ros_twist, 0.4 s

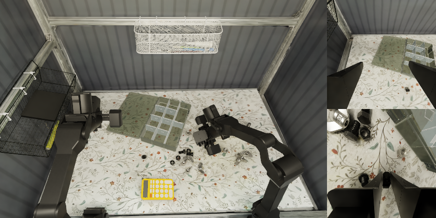R 377 -137 56, 33 22 -92, 88 28 38, 11. L 349 297 292, 76 -2 -65, -2 -100 1, 86. Camera -116 66 887, 63 -1 -77, -2 -100 0

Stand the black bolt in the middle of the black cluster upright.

right_twist: {linear: {x: 0.029, y: -0.049, z: 0.000}, angular: {x: 0.41, y: -0.11, z: -0.58}}
right_gripper: {position: 0.000}
left_twist: {linear: {x: 0.000, y: 0.000, z: 0.000}, angular: {x: 0.00, y: 0.00, z: 0.00}}
left_gripper: {position: 0.086}
